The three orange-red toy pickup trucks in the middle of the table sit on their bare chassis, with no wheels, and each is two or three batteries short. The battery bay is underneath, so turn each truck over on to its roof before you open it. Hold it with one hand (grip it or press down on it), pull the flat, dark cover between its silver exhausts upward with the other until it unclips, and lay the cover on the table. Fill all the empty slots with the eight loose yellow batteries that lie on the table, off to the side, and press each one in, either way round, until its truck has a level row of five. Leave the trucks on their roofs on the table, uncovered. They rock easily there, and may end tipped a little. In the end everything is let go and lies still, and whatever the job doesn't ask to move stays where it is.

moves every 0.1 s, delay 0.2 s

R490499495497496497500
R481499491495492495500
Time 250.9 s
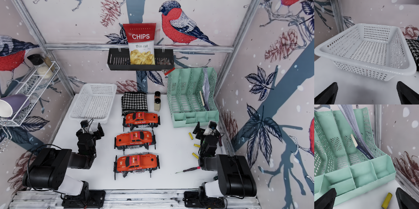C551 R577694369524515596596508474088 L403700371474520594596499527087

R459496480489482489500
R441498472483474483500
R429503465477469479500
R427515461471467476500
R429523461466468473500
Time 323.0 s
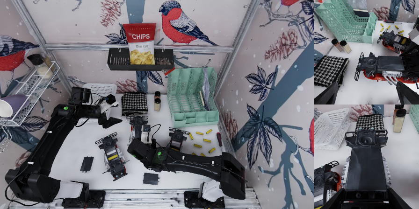C551 R481684338475556579597518518062 L459654359576556534535509407086

R506514507510504496490 L514547496454464512500
R501514506508503500490 L512548493456463514500
R499512505507503502490 L510548489458461516500
R498509505507503503490 L507548487460460517500
R500511503505502501490 L505548485464459520500
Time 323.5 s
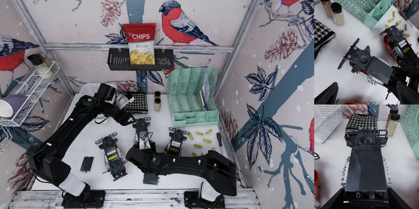C551 R484696339484553584598501519062 L470668361557578524566473430086

R501515501503501498490 L503548483466458523500
R504517499500500496490 L503548482470457526500
R504518497499499494490 L501547481473457528500
R507521494496497492490 L497544481476459528500
R509527492494496490490 L494540481479461528500
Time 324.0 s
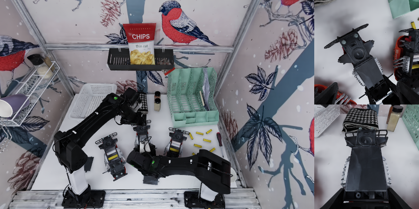C551 R484703339484552584598500518062 L480685359527595511595475480086

R512533489492495488490 L488530482484470523500
R514539486489495485490 L484522482488479518500
R515538487490495485490 L480513483491487514500
R514537487489495486490 L481508486492492511500
R514537487490496486490 L483507488493495509500
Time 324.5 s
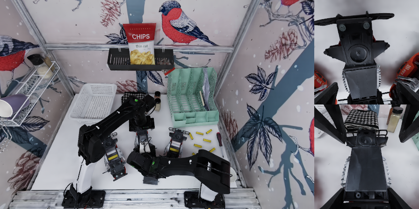C551 R484703339484551585598499519062 L484694357508600505599491510086

R513537487490495486490 L484508488493496508500
R514537487490495486490 L485509488493497508500
R514537488490496486490 L485509487493498508500
R514537488489496486490 L486509488493498508500
R514537488489496486490 L488508490494499507500
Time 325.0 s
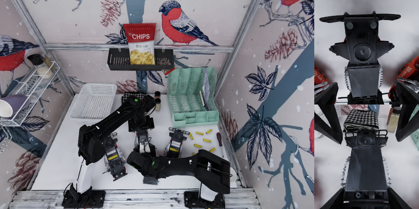C551 R484703339484551585598499519062 L483694356506600504599493515086

R514537488489496486490 L491506492495499505500
R513537487489495486490 L495502495497500503500
R513537487489495486490 L498500497
R513537487489495486490
R513537487489495486490
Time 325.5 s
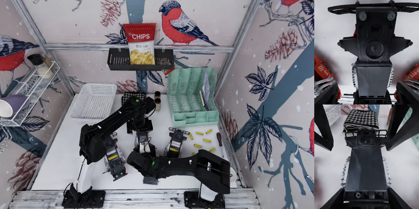C551 R484703339484551585598499519062 L479696353499600498599501516086

R513537487489495486490
R513537487489495486490
R513537487489495486490
R513537487489495486490
R513537487489495486490
R513537487489495486490 L501499501
R513537487489495486490 L501499501
R513537487489495486490
R513537487489495486490
R513537487489495486490
R513537487489495486490
R513537487489495486490
R513537487489495486490 L504502502501500499493
R513537487489495486490 L508505502502499499493
R513537487489495486490 L509510502502499499495
R513537487489495486490 L510516501
R513537487489495486490 L506518499
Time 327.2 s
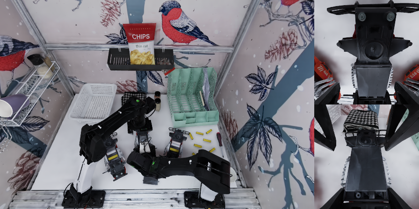C551 R484703339484551585598499519062 L480696354500600500599500516080

R513537487489495486490 L503516499
R513537487489495486490 L501512499
R513537487489495486490 L500508499
R513537487489495486490 L499507499
R513537487489495486490 L498506498
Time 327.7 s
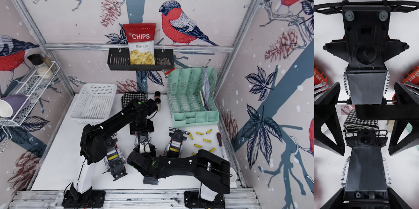C551 R484703339484551585598499519062 L482700355501600501599499517080

R513537487489495486490 L498506498
R513537487489495486490 L498506498
R513537487489495486490 L499504498
R513537487489495486490 L500502499
R513537487489495486490
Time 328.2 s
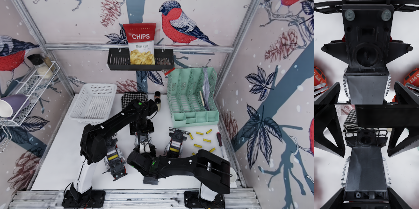C551 R484703339484551585598499519062 L482701354500600500599500517080

R513537487489495486490
R513537487489495486490
R513537487489495486490
R513537487489495486490
R513537487489495486490 L500498500500500500477
R513537487489495486490 L501497500500500500477
